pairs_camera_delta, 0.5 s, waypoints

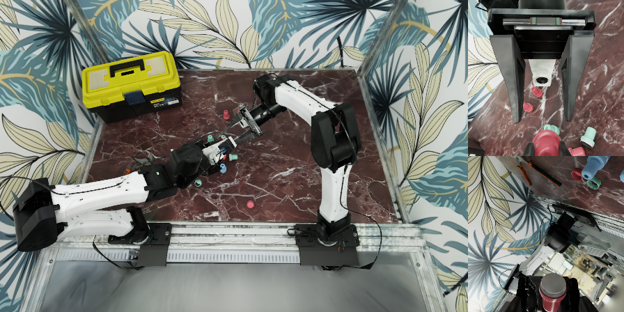R -10 -66 816, -83 55 14, 56 80 21, 43. L -40 -35 788, 54 -51 67, 56 81 17, 17. Camera 879, -2 -46 -89

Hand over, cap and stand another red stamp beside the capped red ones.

R: position x=+37 y=+12 z=+16 rotation rx=+16.0 ry=+0.4 rz=-15.2 grip=+1 | L: position x=-7 y=+10 z=+5 rotation rx=-2.2 ry=-1.1 rz=-0.3 grip=-17
